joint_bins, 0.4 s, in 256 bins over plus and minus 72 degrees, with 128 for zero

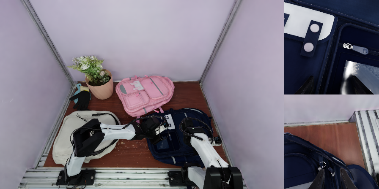R joints 2 63 31 -59 45 93, 141 -418 84, 0 -70 -71, -100 3 -3, 23. L joints -63 120 79 -10 3 4, 235 -166 48, 24 -58 -78, -92 -39 0, 57. Camera -120 -71 876, 64 2 -77, 1 -100 -1

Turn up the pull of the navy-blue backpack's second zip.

101 125 133 132 105 98 69 128 128 128 128 128 128 166
